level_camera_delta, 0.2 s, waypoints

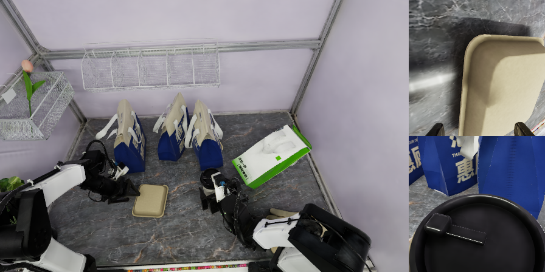R 19 725 365, -41 28 87, 91 1 42, 94. L -295 764 342, 56 83 4, 82 -56 7, 61. Camera 824, -1 77 64, 100 2 0

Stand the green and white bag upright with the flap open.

R516495471484501489501 L500499500500501500501
